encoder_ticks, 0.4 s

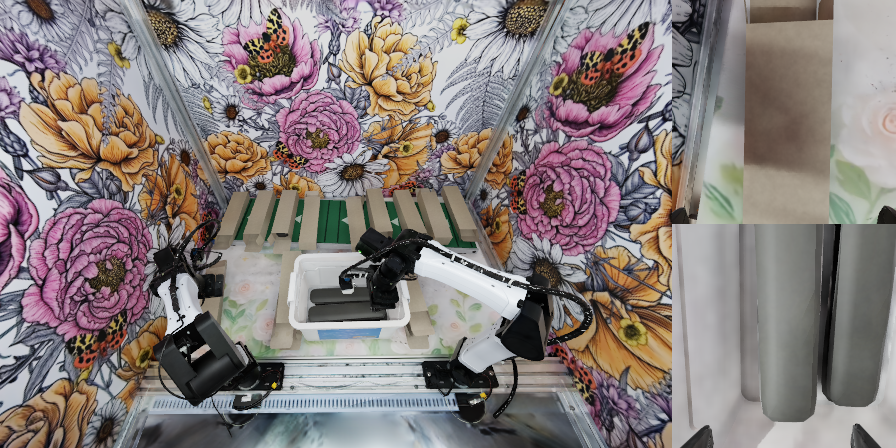R joints 51 86 79 -73 -10 -40, 157 -57 172, -2 24 -97, 100 5 -1, 66. L joints 40 68 48 -44 6 30, 224 469 112, 40 19 -90, 17 -98 -12, 94. Camera -176 30 853, 67 2 -74, 0 -100 -3
2628,3026,2948,1214,1934,1589,66,2507,2826,2596,1544,2119,2387,94

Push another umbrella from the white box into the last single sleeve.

2627,3012,2764,1446,1903,1597,66,2587,2786,2446,1666,2157,2469,95
